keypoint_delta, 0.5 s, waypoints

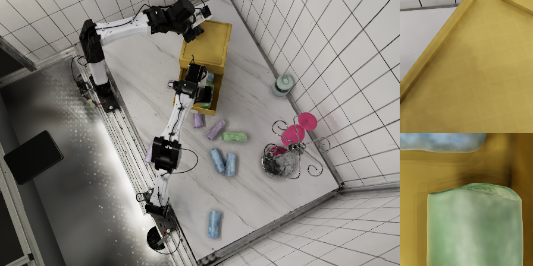R 30 1268 458, 40 90 18, 91 -37 -16, 32. L 4 1155 706, 64 73 26, 37 0 -93, 0. Camera 1391, 0 97 23, 100 0 0

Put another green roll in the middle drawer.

R504513504525491494491502499 L500506499493505500492505500
